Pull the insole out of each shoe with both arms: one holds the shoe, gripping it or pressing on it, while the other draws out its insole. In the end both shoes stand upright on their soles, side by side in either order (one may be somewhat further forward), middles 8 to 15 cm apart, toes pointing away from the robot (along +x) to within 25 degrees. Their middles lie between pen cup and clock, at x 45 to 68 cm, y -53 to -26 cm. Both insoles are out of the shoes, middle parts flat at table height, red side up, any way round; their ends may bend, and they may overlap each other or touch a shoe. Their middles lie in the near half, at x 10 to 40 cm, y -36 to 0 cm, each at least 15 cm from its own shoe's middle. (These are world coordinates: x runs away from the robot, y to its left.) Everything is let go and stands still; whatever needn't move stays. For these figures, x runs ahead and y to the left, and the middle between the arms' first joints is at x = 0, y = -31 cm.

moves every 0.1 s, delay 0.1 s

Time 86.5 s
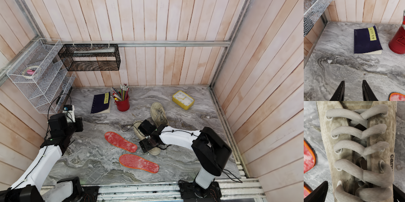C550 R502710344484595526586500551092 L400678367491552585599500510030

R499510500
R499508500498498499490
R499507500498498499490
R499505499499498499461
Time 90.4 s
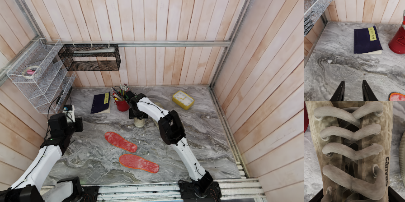C550 R483711392500596527600499504075 L400678367491552585599500510030

R501505507
R501497506503501500518
R501490504503501500518
R502468501504501500513
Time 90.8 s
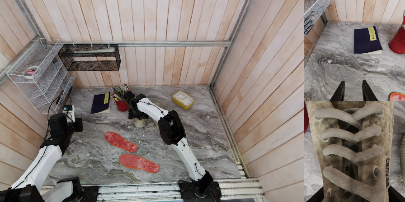C550 R483711392499596528600500504092 L400678367491552585599500510030

R502447497505501500500
R506431494506500500500
R511422491507499500500
R525441485504496499500
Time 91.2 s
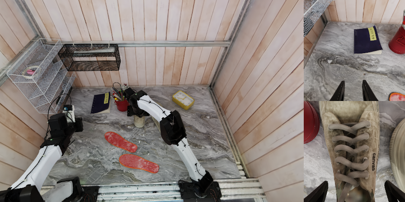C550 R484697393498595532600501503092 L400678367491552585599500510030

R536465481501493498500
R542487479499490496500
R541495486499489498500
R537496491500487500500
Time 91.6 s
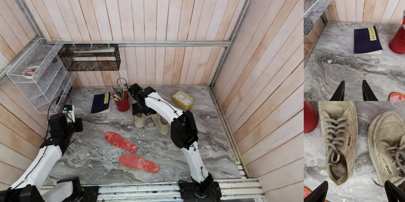C550 R495689385500595530600498507092 L400678367491552585599500510030

R533494491501486502500
R532491489502485503500
R528490490502486503500
R523490493502486503500
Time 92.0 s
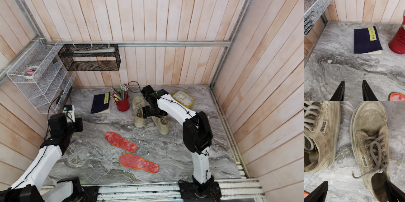C550 R509689381498596528599498515092 L400678367491552585599500510030

R517493495502488502500
R510496496501489502500
R508497496500491501500
R507496497500492502500
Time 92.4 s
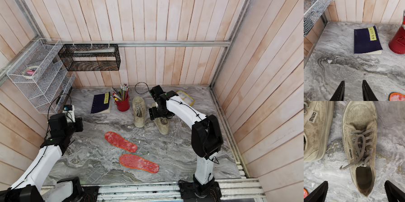C550 R517688379495596528597498523092 L400678367491552585599500510030

R507496496501493502500
R507496496501494501500
R505495497501494501500
R504495498501494501500
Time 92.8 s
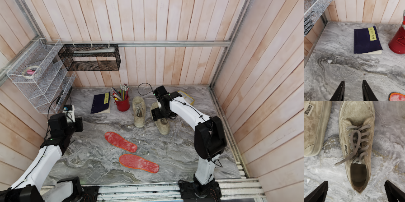C550 R521688377494596528596499527092 L400678367491552585599500510030

R505497497500494502500
R505497497500495502500
R502496498500496502500
R499496499501496501500
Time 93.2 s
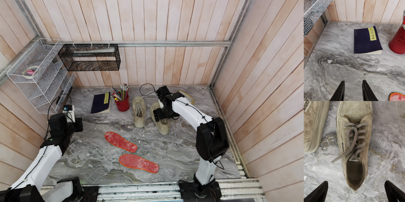C550 R523688377493596527596499529092 L400678367491552585599500510030

R497497500501496501500
R497497500501497501500
R497496500501497501500
R497496500501497501500
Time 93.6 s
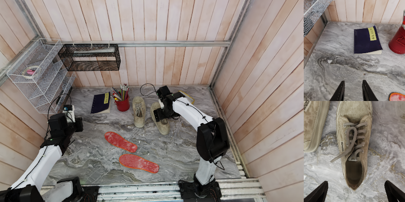C550 R523688377493596527596499529092 L400678367491552585599500510030

R497497500501497502500
R498497500
R498499500
hold
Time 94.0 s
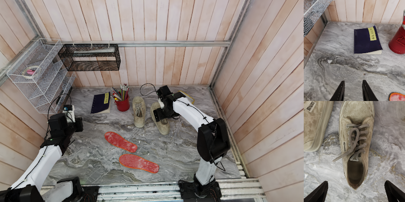C550 R522687377491596528595500532092 L400678367491552585599500510030

hold
hold
hold
R500515503499500499500
R498529507499498499500
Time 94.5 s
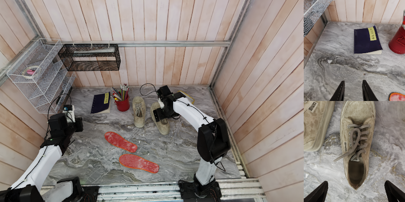C550 R522687377490595528595500532092 L400678367491552585599500510030

R497542510
R497538511499498499500
R496541510
R496537510
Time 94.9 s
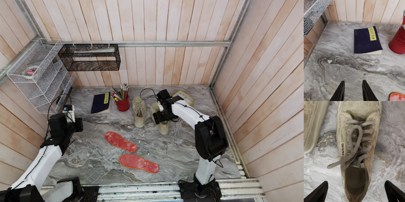C550 R522696378491596527594500534092 L400678367491552585599500510030

R497537508
R497535507
R498530507
R498523506
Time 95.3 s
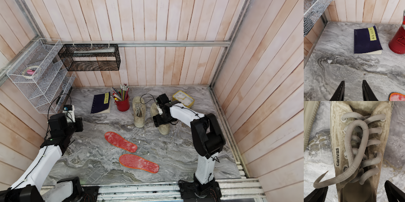C550 R522705379490596527594500534092 L400678367491552585599500510030

R498520505
R499520503
R500521501
R500520500
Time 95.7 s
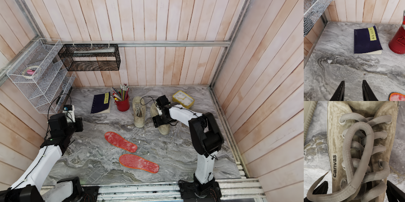C550 R521708380489595529594500534092 L400678367491552585599500510030

R501517500
R500515500
R501512499498500499490
R501511498497500499490
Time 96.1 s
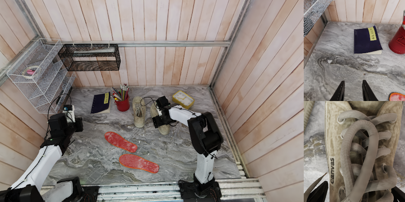C550 R521710381489595530594500535089 L400678367491552585599500510030

R501509498497500499461
R501506498497500499467
R501506498497500499474
R500506498497500499474
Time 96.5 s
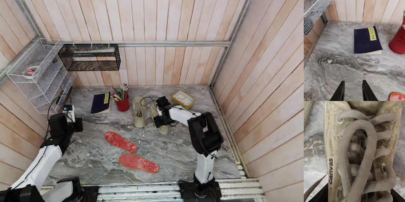C550 R521710381489595530594500535076 L400678367491552585599500510030

R501507498497500499474
R500507498497500499490
R500507498497500499490
R501506498497500499490
R501506498
R500506498
R500506498
R500506498
R501506498
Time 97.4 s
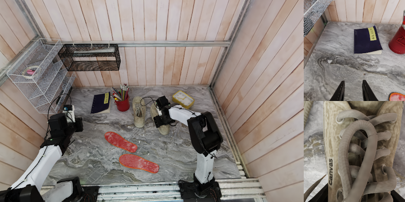C550 R521710381490595529594500535076 L400678367491552585599500510030

R500506498
R500491499
R500475500
R494473511499507500490
R488473524501513500490
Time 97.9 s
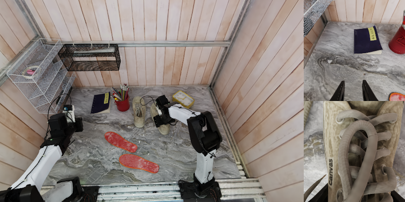C550 R521709380491596525594500535076 L400678367491552585599500510030

R481477540504519501490
R478481547506523501490
R483482537507520501490
R490487526507516500490
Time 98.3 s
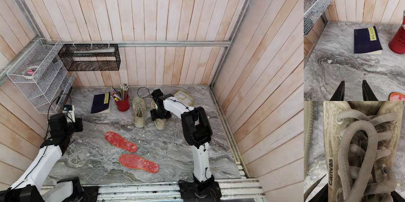C550 R516708390495597522598501520076 L400678367491552585599500510030

R495491519507513500490
R498497516507510499490
R499504515507507499490
R500506513507505500490
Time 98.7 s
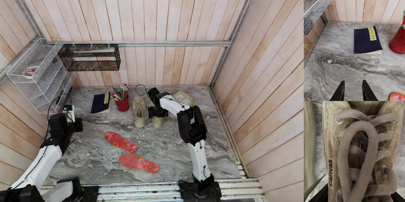C550 R513708392497597523599501512076 L400678367491552585599500510030

R500508512506504500490
R501507512506504500490
R501505512506504500490
R501501510506503500514
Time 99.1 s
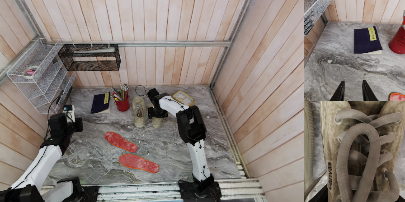C550 R513710393497597523599500510076 L400678367491552585599500510030

R501499509506503500506
R501485506506503500516
R503469502505503499508
R503448498504503499506
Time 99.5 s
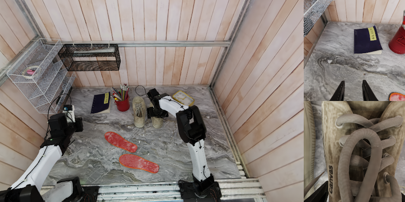C550 R512710393497597525599501510089 L400678367491552585599500510030

R503427497505503499500
R515422490508503500500
R528428481510503500500
R540446473510503499500
